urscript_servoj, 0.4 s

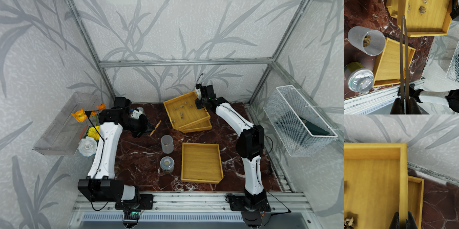R joints 24 125 119 -34 10 -5, 564 -84 208, 75 14 -64, 32 -94 16, 9. L joints 1 80 94 -82 41 -32, 272 196 303, 27 -65 -71, 29 -65 70, 8. Camera -125 69 888, 64 4 -76, 2 -100 -3
servoj([0.4274, 2.1868, 2.0792, -0.5847, 0.1792, -0.0805]) # right
rq_move(231) # right
servoj([0.0161, 1.3990, 1.6351, -1.4284, 0.7110, -0.5573]) # left
rq_move(232) # left

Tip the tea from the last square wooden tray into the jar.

servoj([0.4650, 2.2154, 2.1711, -0.6062, 0.1783, -0.0538]) # right
rq_move(255) # right
rq_move(255) # left
